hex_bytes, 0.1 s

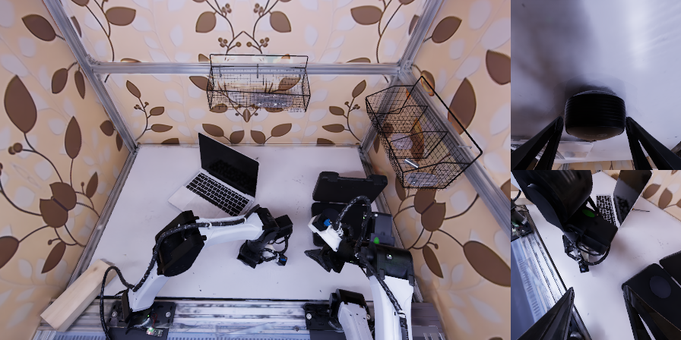R 163 673 278, -62 64 45, 59 0 81, 63. L -23 870 332, -20 98 9, -43 -1 -90, 80. Camera 888, -1 77 63, 100 1 0

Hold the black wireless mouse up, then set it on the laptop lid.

8008008008008008004F8800800800800800800904
